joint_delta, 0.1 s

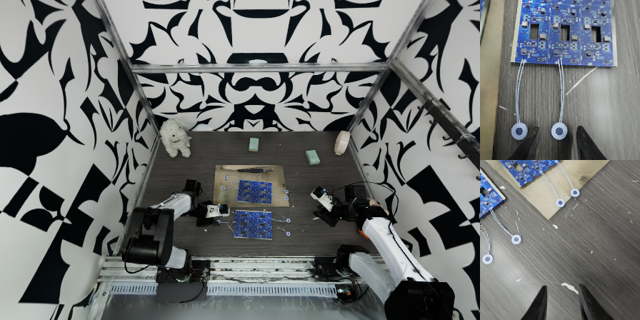R joints -4 49 28 -44 -26 -42, 200 -243 91, 41 40 -82, 70 -71 0, 32. L joints -6 84 34 -34 35 84, 197 185 27, -2 -57 -82, -100 5 -1, 35. Camera -131 93 900, 60 -2 -80, -3 -100 0

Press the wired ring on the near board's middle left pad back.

R500500500500500500501 L500500500500499502499
